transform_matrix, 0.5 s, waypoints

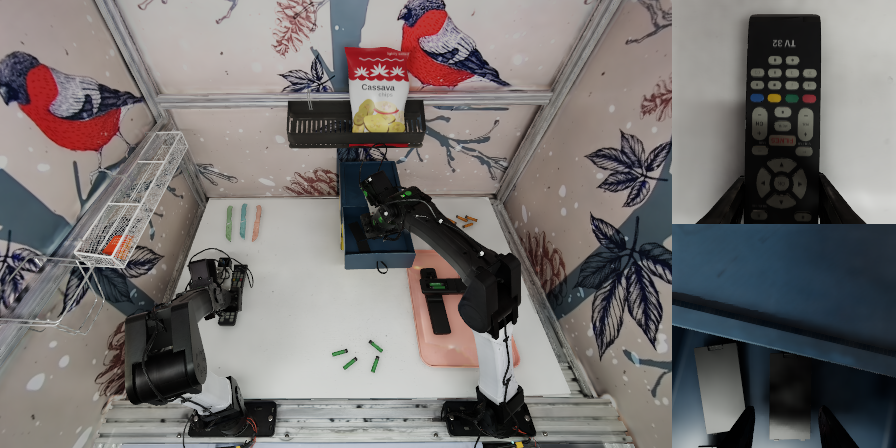R 445 -55 182, 46 10 -88, 24 -97 2, 47. L 309 375 19, 46 0 -89, 0 -100 -1, 48. Camera -116 53 880, 64 1 -77, 0 -100 -1
right matrix: 0.856 0.239 0.458 0.445 0.220 -0.971 0.096 -0.055 0.468 0.019 -0.884 0.182; gripper: 0.047
left matrix: 0.889 0.001 0.457 0.309 -0.001 -1.000 0.005 0.375 0.457 -0.005 -0.889 0.019; gripper: 0.048

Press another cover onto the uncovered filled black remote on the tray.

right matrix: 0.863 0.247 0.441 0.442 0.221 -0.969 0.110 -0.057 0.455 0.002 -0.891 0.170; gripper: 0.046
left matrix: 0.889 0.001 0.457 0.310 -0.001 -1.000 0.005 0.375 0.457 -0.005 -0.889 0.021; gripper: 0.030
